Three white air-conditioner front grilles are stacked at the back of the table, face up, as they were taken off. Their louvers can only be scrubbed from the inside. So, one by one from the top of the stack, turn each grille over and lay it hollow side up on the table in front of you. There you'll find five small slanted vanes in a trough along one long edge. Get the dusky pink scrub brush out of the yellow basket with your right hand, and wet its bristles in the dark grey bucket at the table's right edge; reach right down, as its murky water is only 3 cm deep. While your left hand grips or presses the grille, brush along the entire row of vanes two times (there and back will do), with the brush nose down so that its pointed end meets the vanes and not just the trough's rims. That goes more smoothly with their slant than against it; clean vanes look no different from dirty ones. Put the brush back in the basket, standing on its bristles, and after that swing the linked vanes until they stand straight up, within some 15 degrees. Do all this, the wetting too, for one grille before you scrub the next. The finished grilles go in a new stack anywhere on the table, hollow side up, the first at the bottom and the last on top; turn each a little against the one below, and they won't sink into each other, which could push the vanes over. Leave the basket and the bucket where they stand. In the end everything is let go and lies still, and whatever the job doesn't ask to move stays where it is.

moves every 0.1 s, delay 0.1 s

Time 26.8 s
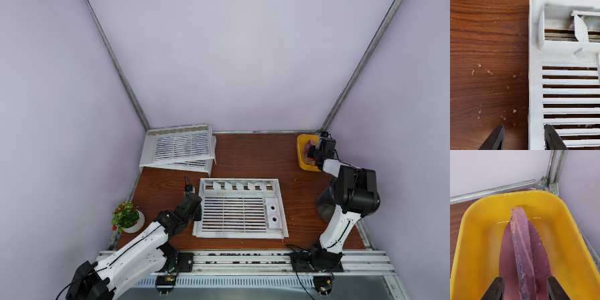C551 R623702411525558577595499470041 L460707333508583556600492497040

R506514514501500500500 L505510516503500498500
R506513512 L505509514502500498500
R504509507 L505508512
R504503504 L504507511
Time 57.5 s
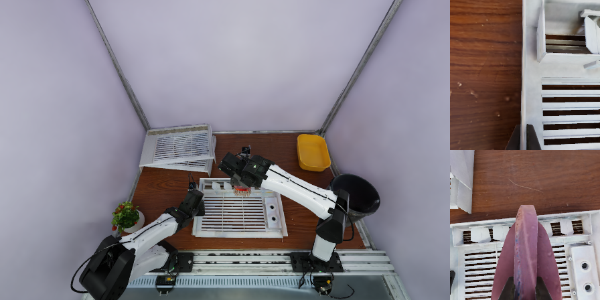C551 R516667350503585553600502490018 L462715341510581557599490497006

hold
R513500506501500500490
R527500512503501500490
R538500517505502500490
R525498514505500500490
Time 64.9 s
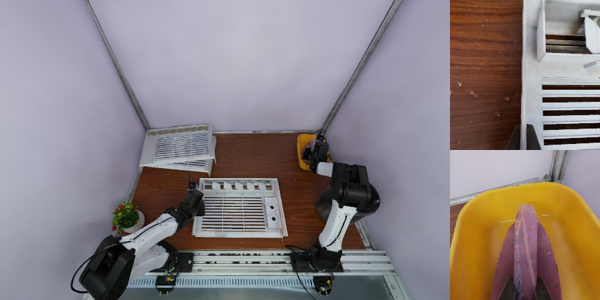C551 R621706414527552581594502467018 L462715341510581557599490497006

R501500500500501500525
R501500500500501500520
R500502499
R500503498
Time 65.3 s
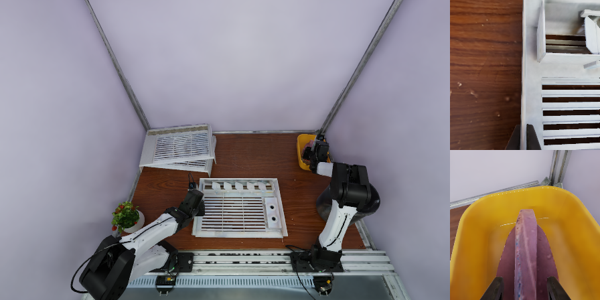C551 R621705415527551582594503467041 L462715341510581557599490497006

R500503498
R500490498
R500476497
R494456490497500500500
R489434485498499500500
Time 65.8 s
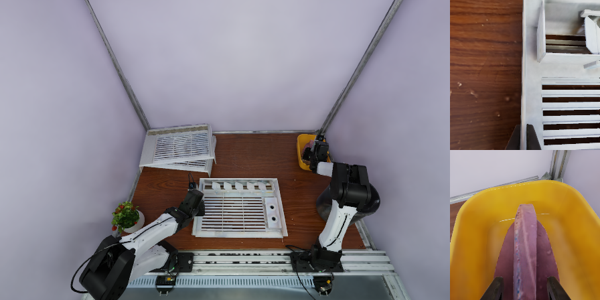C551 R621706413527555579594502467041 L462715341510581557599490497006

R478435480498498500500
R470452476495497501500
R460479471490496501500
R469498476488497502500
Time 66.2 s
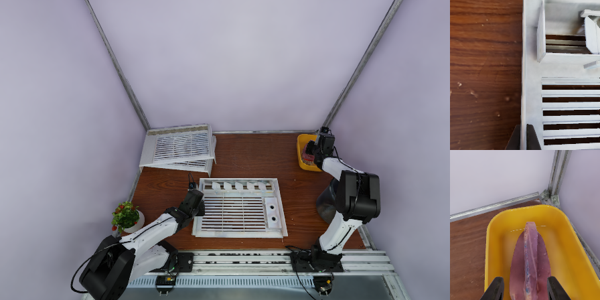C551 R616688410526554580595502468041 L462715341510581557599490497006

R470502473488498502500
R470500469488499502500
R464495465488498502500
R470493471491498501500
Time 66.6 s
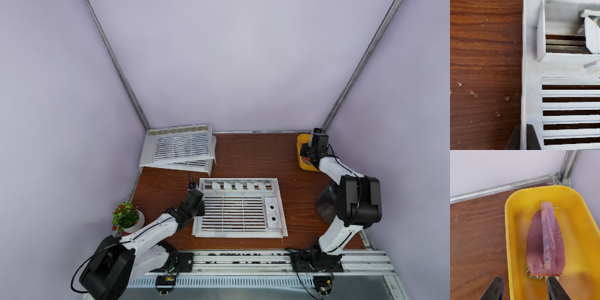C551 R606688404522563575596500472041 L462715341510581557599490497006

R472495470490498501500
R472500467488499501500
R465499463487498502500
R472495471490498501500
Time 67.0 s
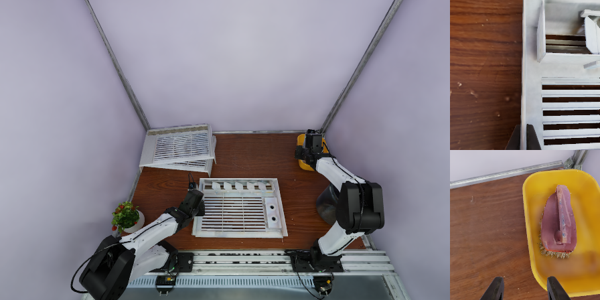C551 R596687397518570570597499476041 L462715341510581557599490497006

R473494471491499501500
R472494471490500501500
R464492469489498501500
R472488476493499501500
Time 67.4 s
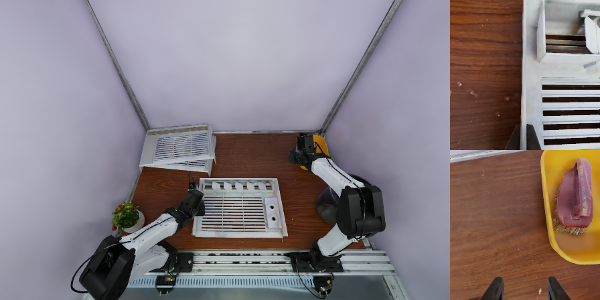C551 R584689389514578561598498481041 L462715341510581557599490497006

R474489476493499501500
R473492475492500501500
R465494473490499501500
R471493478493499501500
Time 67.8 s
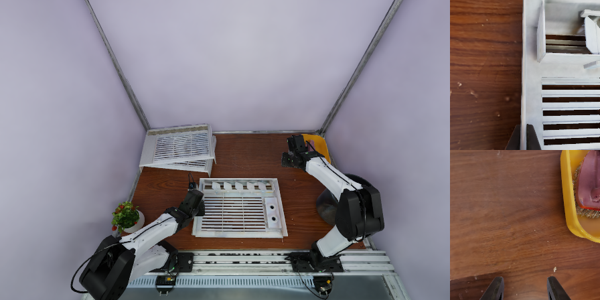C551 R576689384511582556599498483041 L462715341510581557599490497006

R473498479491499500500
R473504478490500500500
R466507477488499500500
R472508480490499500500
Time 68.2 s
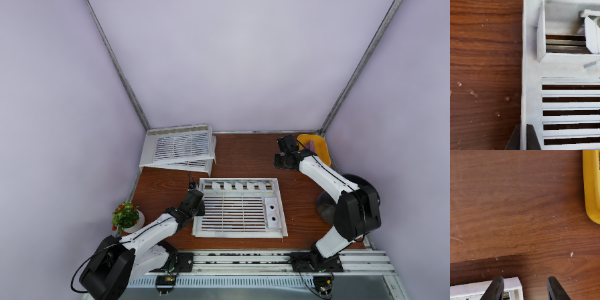C551 R563688379507586550599499488041 L462715341510581557599490497006

R474510480489499499500
R472511479489499500500
R464511479488498500500
R472508481490498500500
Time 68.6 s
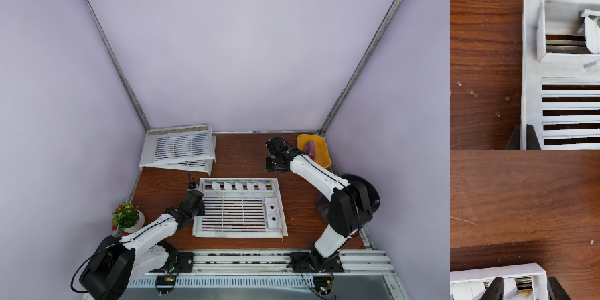C551 R553691376505590543600499491041 L462715341510581557599490497006

R472509480489499500500
R470509478488499500500
R464510477487498501500
R471509478489498500500
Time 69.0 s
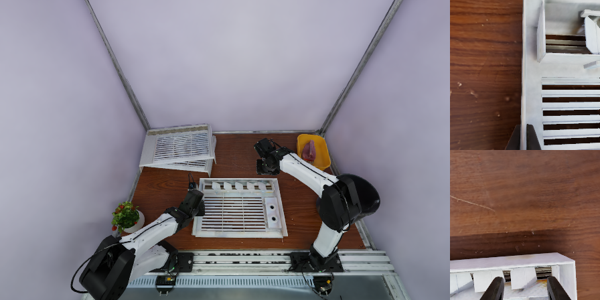C551 R542694373503593536600500494041 L462715341510581557599490497006

R478509479489499500500
R483507481490499499500
R482505483491499500500
R484505482492498499500
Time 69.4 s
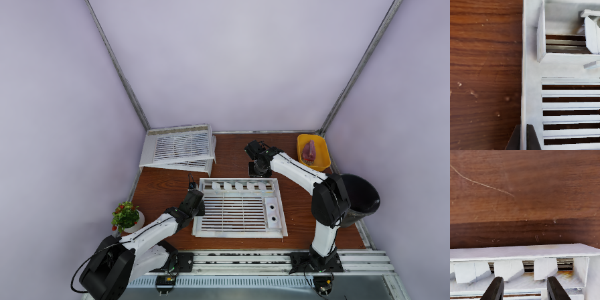C551 R535697370501595530600500495041 L462715341510581557599490497006

R487504483492499499500
R490504485493499499500
R491503486493499499500
R493503486493499499500
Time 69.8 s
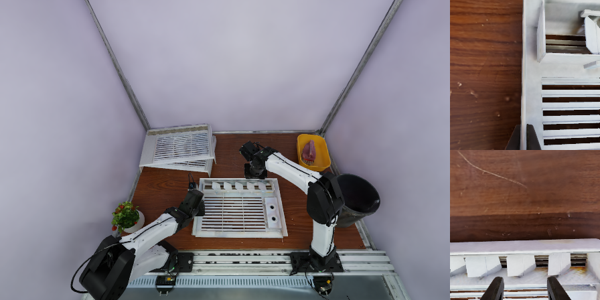C551 R531698368500596526600501496041 L462715341510581557599490497006

R492503486494499498500
R492503486494499498500
R494502487494499498500
R497501488495499498500
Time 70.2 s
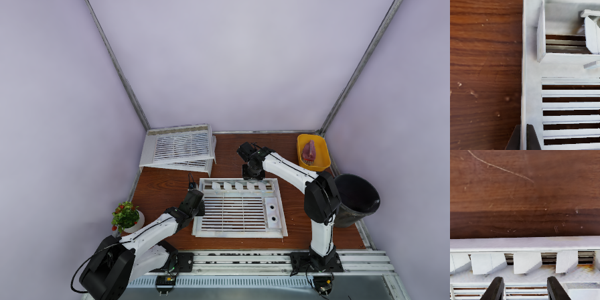C551 R528699367499597524600501497041 L462715341510581557599490497006

R500500489496499498500
R501500489496499498500
R501500489496499498500
R501500489496499498500
